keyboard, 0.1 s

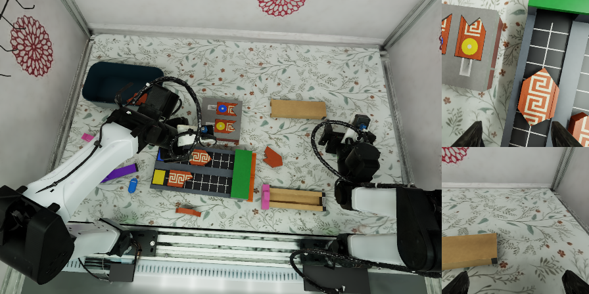R 388 706 320, 19 30 93, 98 -7 -18, 92. L -82 684 249, 41 90 12, 8 10 -99, 67. Camera 800, 2 94 34, 100 -2 0

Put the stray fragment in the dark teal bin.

L> d4 f1 s2 k1 e1 j1 x1
